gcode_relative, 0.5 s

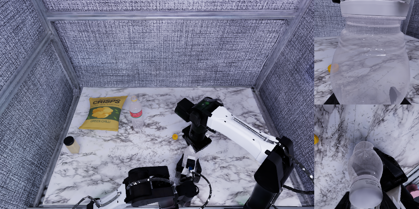R 236 -87 169, -3 1 -100, -83 -56 2, 39. L 231 -88 58, 96 -26 -6, -26 -96 0, 60. Camera -129 61 878, 64 0 -77, 0 -100 -1

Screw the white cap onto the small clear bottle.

T1 G91 G1 X-0.5 Y1.0 Z0.0 A0.0 B0.0 C0.0 S36.4
T2 G91 G1 X0.0 Y0.0 Z0.6 A0.0 B0.0 C0.0 S49.3
